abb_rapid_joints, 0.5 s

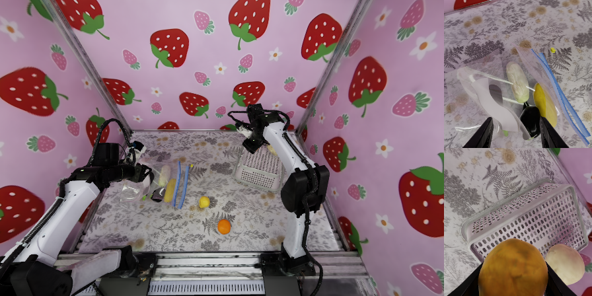R joints 15 115 114 -69 5 -32, 453 -207 202, 37 -1 -93, 65 -71 27, 62. L joints 3 69 59 -41 13 17, 326 277 202, 59 -21 -78, -35 -94 -1, 50. Camera -51 -55 796, 64 0 -77, -1 -100 0
T_ROB_R: MoveAbsJ [14.6,115.1,114.3,-68.6,4.7,-31.6], vmax, fine, tool0;
T_ROB_R: g_MoveTo 62.1;
T_ROB_L: MoveAbsJ [2.9,69.5,58.6,-41.4,12.9,17.4], vmax, fine, tool0;
T_ROB_L: g_MoveTo 49.6;

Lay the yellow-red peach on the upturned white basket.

T_ROB_R: MoveAbsJ [7.0,132.4,133.8,-72.1,-0.5,-43.5], vmax, fine, tool0;
T_ROB_R: g_MoveTo 55.6;
